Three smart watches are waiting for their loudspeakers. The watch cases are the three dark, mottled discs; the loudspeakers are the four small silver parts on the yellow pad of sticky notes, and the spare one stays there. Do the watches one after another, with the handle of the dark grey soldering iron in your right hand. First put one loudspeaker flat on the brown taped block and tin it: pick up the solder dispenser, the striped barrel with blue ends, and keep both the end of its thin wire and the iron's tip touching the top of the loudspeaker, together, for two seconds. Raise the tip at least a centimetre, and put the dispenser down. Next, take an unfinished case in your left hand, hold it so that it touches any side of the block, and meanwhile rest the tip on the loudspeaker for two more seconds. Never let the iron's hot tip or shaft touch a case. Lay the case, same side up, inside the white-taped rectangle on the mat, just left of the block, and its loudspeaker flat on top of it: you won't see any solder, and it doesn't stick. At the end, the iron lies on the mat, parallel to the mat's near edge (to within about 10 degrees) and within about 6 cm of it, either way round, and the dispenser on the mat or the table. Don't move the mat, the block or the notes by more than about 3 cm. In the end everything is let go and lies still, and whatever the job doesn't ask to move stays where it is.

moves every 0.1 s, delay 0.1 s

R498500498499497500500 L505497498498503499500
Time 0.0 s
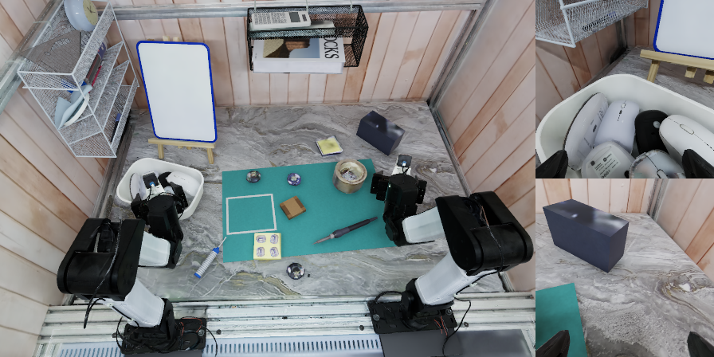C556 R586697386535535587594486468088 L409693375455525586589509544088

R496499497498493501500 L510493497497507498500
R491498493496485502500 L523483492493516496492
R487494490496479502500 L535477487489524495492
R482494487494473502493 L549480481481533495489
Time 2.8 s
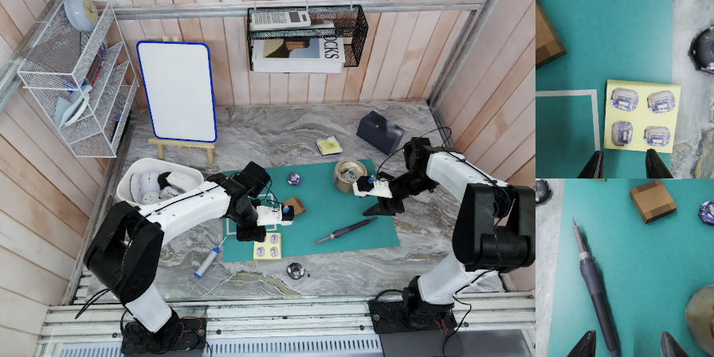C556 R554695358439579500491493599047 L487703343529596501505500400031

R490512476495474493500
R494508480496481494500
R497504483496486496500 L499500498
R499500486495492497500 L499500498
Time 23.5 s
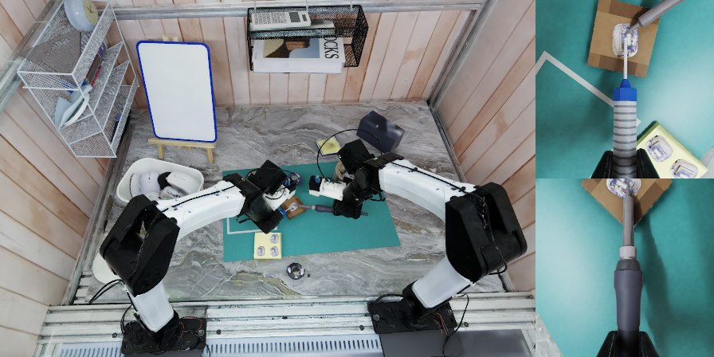C556 R537702359473596510533500594015 L493704354523595520567500425016

L497503498
L498503498
L497503497
L498503498
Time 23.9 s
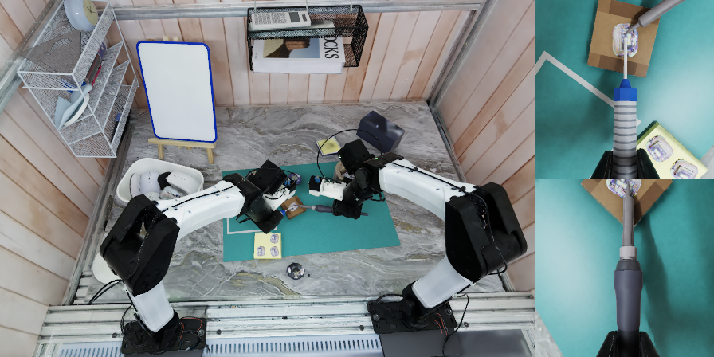C556 R537702359473596509533500594015 L493704354523595520567500425016

L497503498
L498503498
L498503498
L497503497
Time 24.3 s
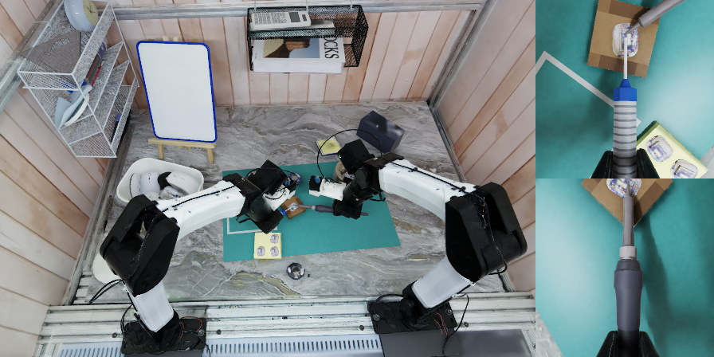C556 R537702359473596509533500594015 L493704354523595520567500425016

L498503497
L498503498
L497503498
R499497501501499501490 L498500498
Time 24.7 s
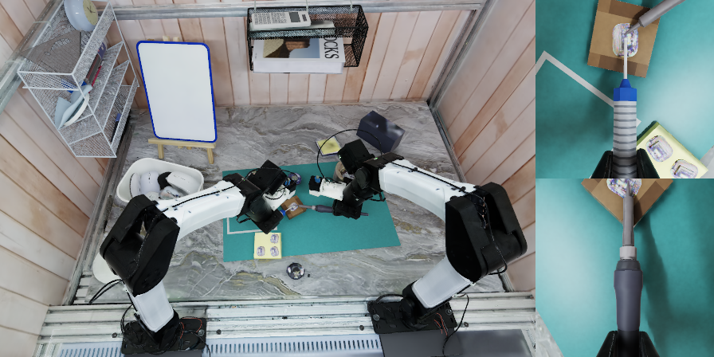C556 R537702359473596509533500594015 L493704354523595520567500425016

R499494502502499502490 L498497499500500500490
R498487503504500503490 L499490500502500498490
R497481504507499504490 L500483501503500497490
R496472506510499505490 L498473501506499494490
R495466508512499506490 L497462501509499492490
R501470505510499505490 L482463492511496490490
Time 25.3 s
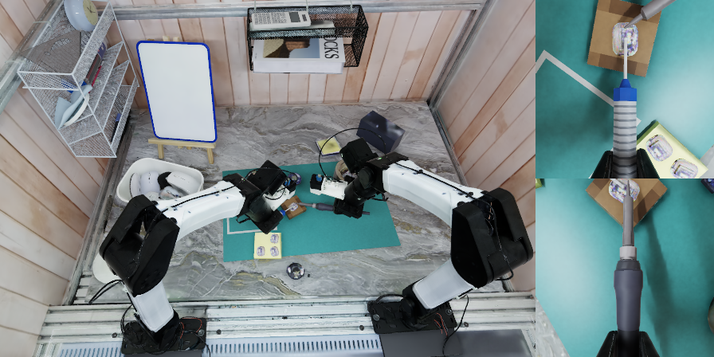C556 R537698358472595513533497594015 L492704353522595520567500425016

R507475503508499504490 L471465488513494488490
R519482496503499502490 L455471482516491485490
R528487491500499501490 L448473483519489483490
R535490485497498500490 L444476483521488482490
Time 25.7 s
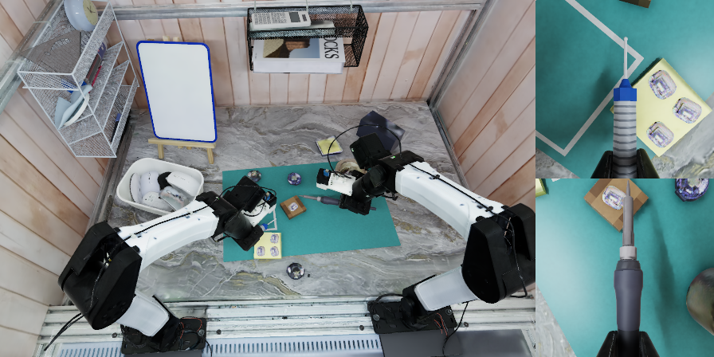C556 R543691359471594519535492593015 L473704338522595523572500430016

R537492480496497500490 L445476483523488482490
R536494477495496500490 L452478487522490484490
R535496476494495500490 L458481487520493486490
R529498477494494500490 L473493491515497490490
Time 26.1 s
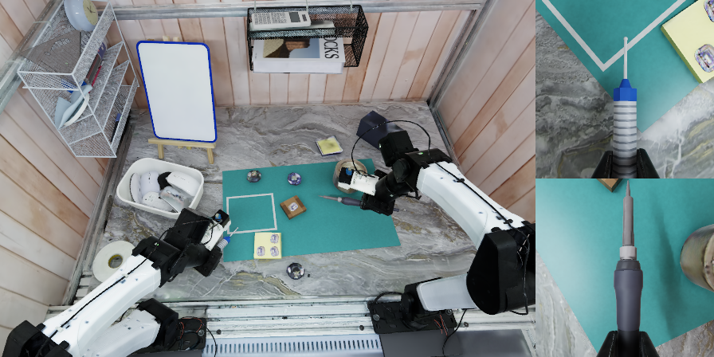C556 R555688356473595516537495593015 L454703330525589539582502443016

R523499479495494500490 L485506492510501492490
R513498483497494501490 L499512498507505494490
R507497487498495502490 L506510505507505494490
R501497492499496503490 L510500514511505494490
